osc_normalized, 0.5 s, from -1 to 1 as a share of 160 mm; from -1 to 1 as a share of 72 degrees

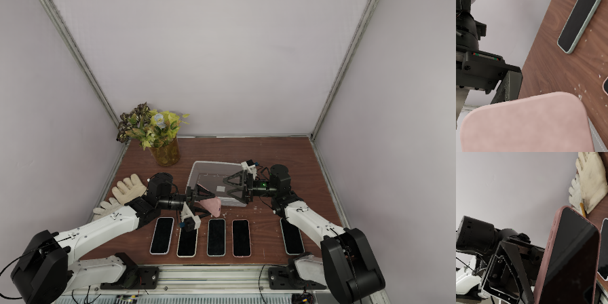R 249 -61 242, 13 99 -10, 7 -11 -99, 92. L 201 10 204, 7 -95 -31, -37 27 -89, 80. Camera -132 -70 871, 66 1 -75, 0 -100 -2

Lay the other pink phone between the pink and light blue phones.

[0.048, 0.094, -0.112, 0.003, 0.062, 0.055, -0.95, -0.073, 0.043, -0.036, -0.104, -0.273, -0.153, -0.27]
